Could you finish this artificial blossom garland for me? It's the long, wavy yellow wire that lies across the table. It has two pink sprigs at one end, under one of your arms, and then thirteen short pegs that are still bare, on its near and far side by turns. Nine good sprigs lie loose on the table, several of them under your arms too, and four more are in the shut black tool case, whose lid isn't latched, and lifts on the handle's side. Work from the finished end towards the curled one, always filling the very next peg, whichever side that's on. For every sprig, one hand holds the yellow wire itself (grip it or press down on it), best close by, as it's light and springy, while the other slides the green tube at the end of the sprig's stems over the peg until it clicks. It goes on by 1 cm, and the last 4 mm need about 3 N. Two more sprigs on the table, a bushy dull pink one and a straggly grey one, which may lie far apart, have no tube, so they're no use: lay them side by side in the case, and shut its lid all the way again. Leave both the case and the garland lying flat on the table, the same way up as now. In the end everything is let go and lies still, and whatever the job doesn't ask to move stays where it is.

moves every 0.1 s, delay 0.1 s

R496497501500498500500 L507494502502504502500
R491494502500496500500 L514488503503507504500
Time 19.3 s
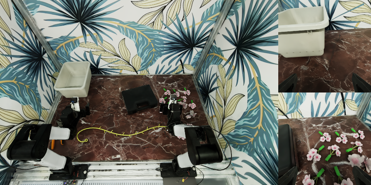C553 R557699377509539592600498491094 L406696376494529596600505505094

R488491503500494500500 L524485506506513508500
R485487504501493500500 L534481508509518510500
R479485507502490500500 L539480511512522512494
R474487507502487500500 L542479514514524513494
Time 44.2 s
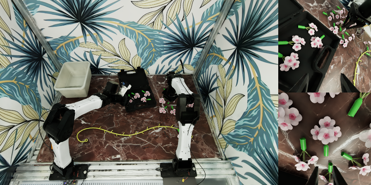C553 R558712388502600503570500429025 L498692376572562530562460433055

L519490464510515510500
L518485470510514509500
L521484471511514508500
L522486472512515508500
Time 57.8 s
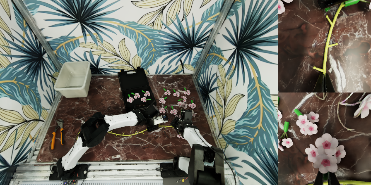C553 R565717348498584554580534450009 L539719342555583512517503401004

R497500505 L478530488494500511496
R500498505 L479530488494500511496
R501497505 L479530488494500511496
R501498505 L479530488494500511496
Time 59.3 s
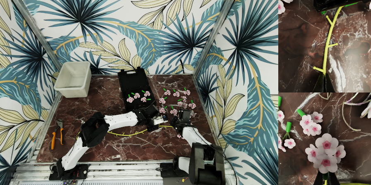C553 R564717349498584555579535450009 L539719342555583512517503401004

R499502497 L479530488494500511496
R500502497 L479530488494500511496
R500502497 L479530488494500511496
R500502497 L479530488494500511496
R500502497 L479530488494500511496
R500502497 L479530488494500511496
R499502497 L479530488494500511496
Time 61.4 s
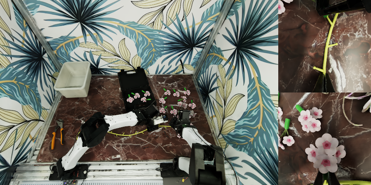C553 R563718348497584553579535449009 L539719342555583512517503401004

R497502497498499502500 L479530488494500511496
R497502497 L478530488494500511496
R498501498 L479530488494500511496
L479530488494500511496
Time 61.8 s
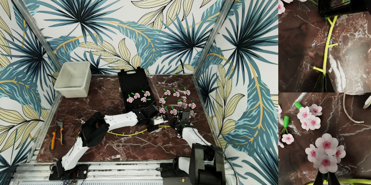C553 R562718347496585552579535449009 L539719342555583512517503401004

L479530488494500511496
L479530488494500511496
R498502496500500499500 L479530488494500511496
R496503492501501498500 L479531488494500511496
R493507485498500499500 L479531488494500511496
R491511481495499501500 L479530488494500511496
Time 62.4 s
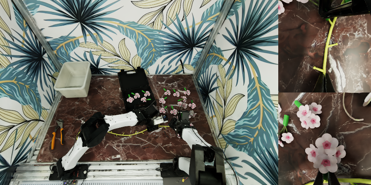C553 R562718346497585553579535449009 L539719342555583511516503401004

R489514480492498503500 L479531489494499511496
R488517477490497504500 L481529492495498510496
R487517476489497504500 L482528494496497510496
R486518474488496505500 L483527496496497509496
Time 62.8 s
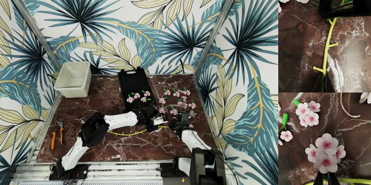C553 R562719345498585553579534449009 L539719341555583510514502401004

R486519473488496505500 L484526497497496508496
R486519473488496505500 L485525499497496508496
R485520471487496506500 L486524500498495507496
R484521469487496506500 L487523501498495507496
R485521469487496506500 L487523501498495507496
R485521470487496506500 L487523501498495507496
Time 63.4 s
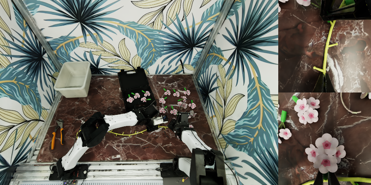C553 R561719344498585553579534449009 L539719341555583509513502401004

R485521470486496506500 L487523502498495507496
R485521471486496506500 L487523502498495507496
R485521471486496506500 L487523502498495507496
R485521471486496506500 L487523502498495507496
R485521471486496506500 L487523502499495507496
R485521471486496506500 L487523502499495507496
R489515480490497504500 L486524500498495508496
R493509489494498503500 L484526498497496509496
R498502500499499501500 L482528495496496510496
R504495511503500498500 L480531492495497511496
R503496511503500499512 L481531492495497511496
R503496510503500499512 L481531492495497511496
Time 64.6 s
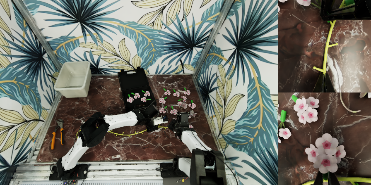C553 R561719344498585552579534449012 L539719341555583509514501401004

R503496510503500499508 L481530492496498511496
R503495509503500498500 L480530493496497511496
R503495509503500498500 L480530493496497511496
R503495508503500498500 L480530493496497511496
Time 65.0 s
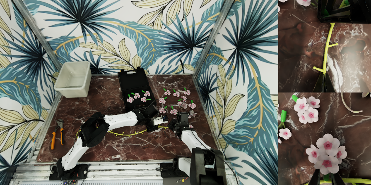C553 R561719344497585553579534449020 L539719341555583509514501401004

R503485502503500498500 L480531493496497511496
R503476494 L480530493496497511496
R508462489 L490513498498498505514
R513455485499498499500 L501496502501498499511
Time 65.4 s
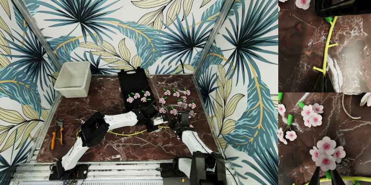C553 R562714345498583556579535450020 L539719341555583508514501401005

R523465491494496498500 L503494503501498499514
R527480495489492498500 L505493505501497500505
R527493498486490498500 L507491506501497500500
R526501504487487498500 L507485507502497499500
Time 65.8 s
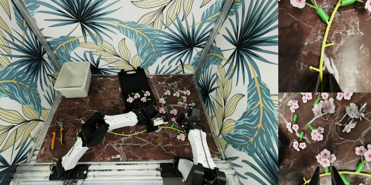C553 R573700348502583556580532450020 L538719339553584506513499401019

R526504509488486498500 L508479507503498498500
R528501515491485497500 L508472508503498497500
R529501519492485497500 L509466509504498495500
R528501521493485496500 L511460510504498493500
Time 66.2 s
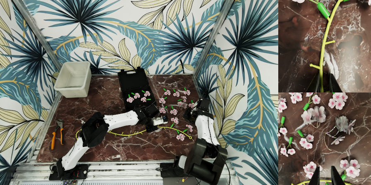C553 R585700354499589546586524455020 L536719339549587505514498401019

R527501522493486496500 L512455510505498492500
R524502524492486496500 L507446509506496491511
R523503526492487496500 L501438508506493490511
R522503526491488496500 L496430508507492489507
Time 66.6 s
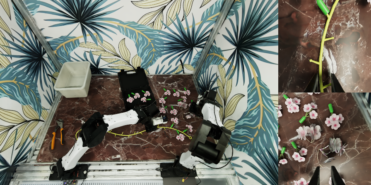C553 R594700365499591542592517465020 L534717338545589504516497401029

R520505526491488495500 L487442507507489488526
R519505526490489495500 L481460505507487488526
R517506527490489495500 L476480505507485490514
R514513526490490495500 L489492511508487489500
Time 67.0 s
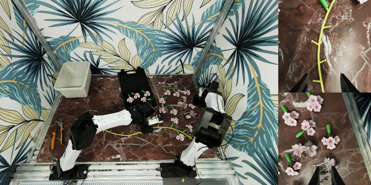C553 R603699378501592539596510474020 L522712334543590508524497403054

R509520523490491496500 L504492517509489486500
R504524518490491497500 L516487520510492484500
R502522513491493497500 L520481521510494483500
R501520508493494498500 L522475520510495484500
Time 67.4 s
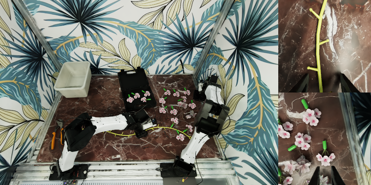C553 R607704388503594534598504481020 L518719333542590512530498405054

R500517505494496498500 L518475517508496487500
R499517503495497499500 L516475515507497489500
R498516502495497500500 L515475514507497489500
R497516502495497500500 L515475514507497489500
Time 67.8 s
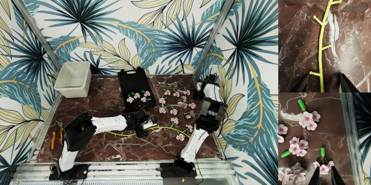C553 R608707390504595532599501484020 L519719334545589513531499405054

R498514503496497500500 L515475514507497490500
R497514503496498500500 L513476513506498491500
R497514502496498500500 L512477511505498491500
R497512502496498500500 L511479508504499492500
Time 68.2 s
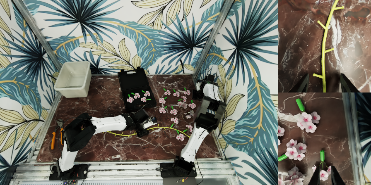C553 R609709392504595531599500486020 L520717337548586517533501406054

R497510500497498500500 L508486505503500495500
R497508499497499500500 L504496501
R496508497497499500500 L501503499
R496507497497499500500 L500503499
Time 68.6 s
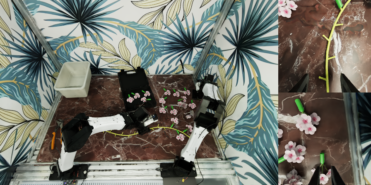C553 R609710393504595531599500486020 L522712338552583520534502406054

R496507497497499500500 L500503498
R496507497497499501500 L500503499
R496507497 L500503499
R497507497 L500503499
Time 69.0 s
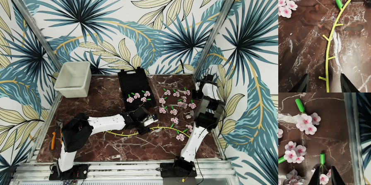C553 R608711393505595530599499487020 L522712338552583520534502406054

R498505497 L500503499
R499502497 L500503499
R499500498 L499503500
L499503499
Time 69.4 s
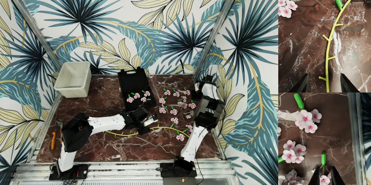C553 R608712392504596529599500487020 L522712338552583520534502406054

L500503499
L500503499
L500503500
L500502500
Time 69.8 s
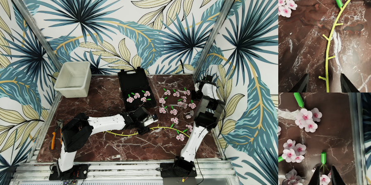C553 R608712392504596528599500487020 L522712338552583520534502406054

L500502500
L500503500
L500502500
hold
hold
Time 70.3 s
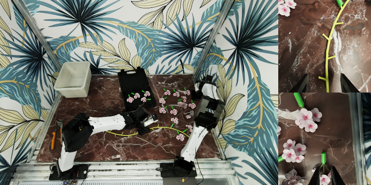C553 R608712392504596528599500487020 L522713338551583520533502406054

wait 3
R499507502500500500507 L504502501500503500500
R497513503500501500507 L508503501500506500500
R497514503 L508504500500506500500
R497519501 L508506498499509500500
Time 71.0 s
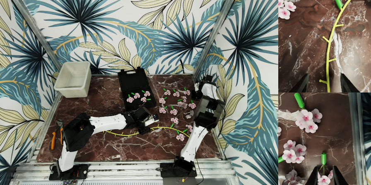C553 R607713393504596529599500488026 L524713339552583520531503405054

R498522498 L508506496498510500500
R499520498 L508505497498509500500
R500518499 L505506497498507500500
R500515499 L502508496498505500500
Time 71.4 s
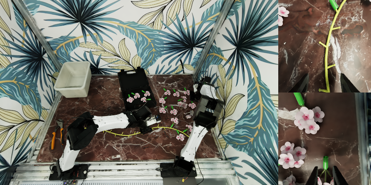C553 R607716393504596529599500488026 L527715339553583516523504403054

R500514498 L501510497498504500500
R499515498 L502511497498503499500
R500516498 L502511498498503499500
R499515497 L503507499499502498500
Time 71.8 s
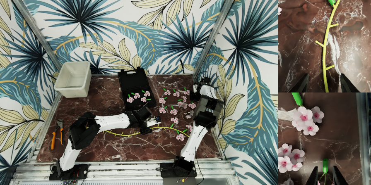C553 R607718393504595529599500488026 L527718338552584513521503402054

R499513497 L503503500499502498500
R499510497 L503501500
R499509497 L503500500
R499509497 L503500500
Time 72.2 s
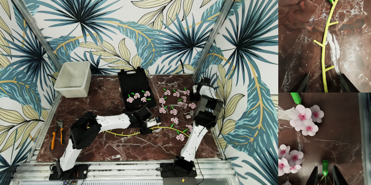C553 R607719393504596529599500488026 L527719338552584513520503402054

R499509497 L503500500
R499508497 L502500500
R500506498
R500502499
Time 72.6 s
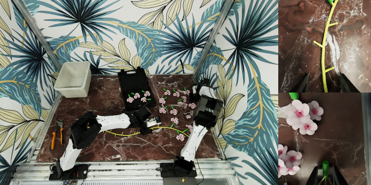C553 R607721392504596528599500487026 L528719338554584512519502402054

hold
hold
hold
L499502499
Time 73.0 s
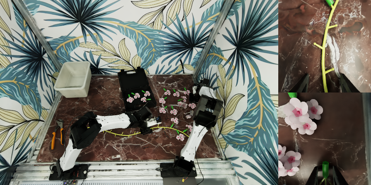C553 R607721392504596528599500486026 L528719338554583512519502402054

L499502499
L499502499
L499502499
L499502499
L499502499
L499502500
L499501499
L499501500
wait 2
R500500500500500500481
R500500500500500500481
R500500500500500500490
hold
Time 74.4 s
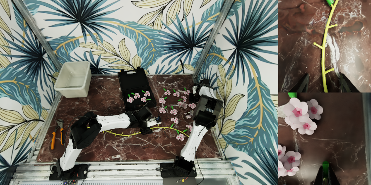C553 R607721392504596528599500486009 L528719338554583512519502402054

hold
hold
R500487500 L499501500500500500485
R499474500 L499501500500500500485
R496460496500499500500 L499501500500500500477
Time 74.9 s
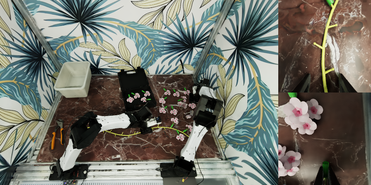C553 R607721392503596527599500486009 L528719338554583512519502402041

R494447495501498500500 L499501500500500500485
R492438494502497500500 L499501500500500500492
R484441486502496502500 L499501500500500500491
R476451478502494503500 L500500500500500500491
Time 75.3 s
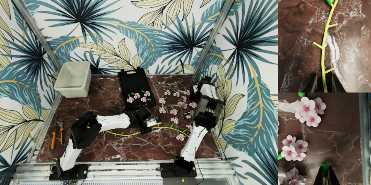C553 R605713389502597524599501487009 L528719338554583512519502402025

R468463469500492506500 L500499501500500500495
R473476475499493505500
R472483476499493506500 L499499501500495500495
R471488474499492506500 L497499500500490500495
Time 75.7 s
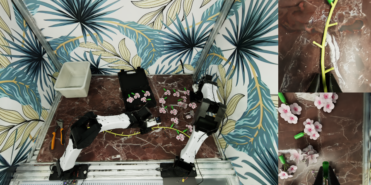C553 R598704381497597523600505492009 L528719338554583512519502402016

R465489467498492507500 L496499500500485500500
R473484477500493505500 L494499499500486500500
R473482478501493505500 L494499499500489501500
R471484476501493506500 L494500499500493502500
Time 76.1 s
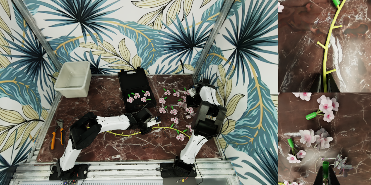C553 R591704372491598517599510497009 L528719339555582517527501404014

R466488468499492507500 L493500499499495503500
R472487476500493506500 L493500498500496503500
R472486477500493506500 L493501498500496503500
R471488474500493507500 L493502498500497503500
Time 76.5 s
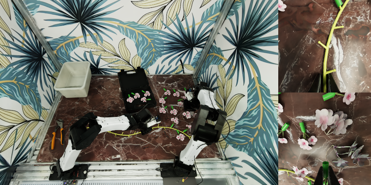C553 R583704363485598513599514502009 L528719339554582519531501405014

R466489467499492507500 L494503498499498502500
R472488475500494506500 L495503498
R472488476500494506500 L495503498
R471489474499494507500 L495503498
